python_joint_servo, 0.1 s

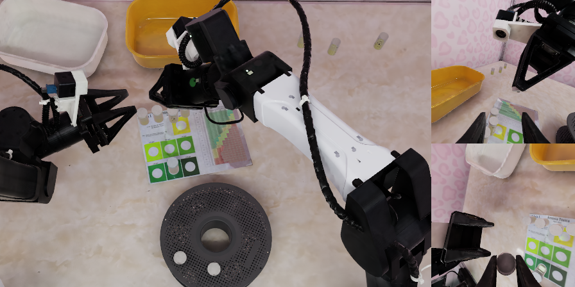R joints 35 120 103 -33 -27 33, 407 73 172, 21 70 -68, 28 -71 -64, 22. L joints -3 117 39 83 61 -17, 401 138 149, 45 -89 3, -87 -43 23, 42. Camera 20 -6 877, 38 -2 -92, -1 -100 2
right.servo_j([0.607, 2.092, 1.804, -0.577, -0.466, 0.580])
right.gripper.move(0.022)
left.servo_j([-0.048, 2.038, 0.681, 1.446, 1.059, -0.303])
left.gripper.move(0.042)

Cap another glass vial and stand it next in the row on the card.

right.servo_j([0.600, 2.156, 1.936, -0.646, -0.515, 0.659])
right.gripper.move(0.000)
